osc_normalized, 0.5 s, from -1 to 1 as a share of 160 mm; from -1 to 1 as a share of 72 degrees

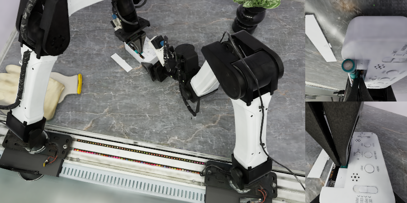R 358 18 19, 52 77 -37, 83 -56 0, 75. L 362 61 57, -22 -28 -94, 79 -62 -1, 0. Camera -104 -73 710, 39 8 -92, 18 -98 -1

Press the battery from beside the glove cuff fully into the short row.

[-0.004, 0.000, 0.000, 0.000, 0.000, 0.000, 0.26, 0.006, 0.016, 0.225, -0.040, -0.059, 0.003, 1.00]
